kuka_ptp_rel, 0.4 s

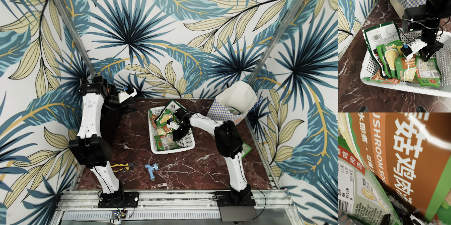R joints 34 127 97 -52 -22 -10, 339 1 38, -13 38 -91, 68 -64 -36, 13. L joints 9 107 118 -85 53 75, 393 231 313, 28 -75 -60, -95 -31 -6, 49. Camera -103 64 880, 62 -2 -78, -1 -100 2

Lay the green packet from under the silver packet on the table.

R: PTP_REL {A1 -1.13, A2 -5.80, A3 6.20, A4 -11.86, A5 0.30, A6 -0.45}
R: GRIP(0.0)
L: GRIP(49.8)
